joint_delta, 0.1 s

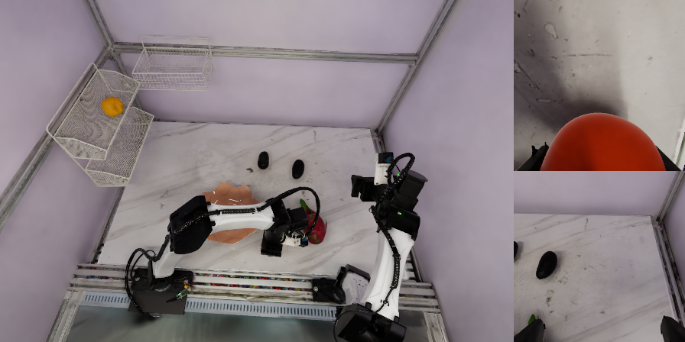R joints -24 50 55 -39 -24 -15, 286 -349 273, 85 7 -51, 8 -100 0, 88. L joints -70 119 92 -64 0 26, 135 -61 45, -1 3 -100, -99 10 1, 69. Camera -182 -20 975, 56 2 -83, 5 -100 1

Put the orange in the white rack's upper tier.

R500500500500500500501 L524382510421481436495
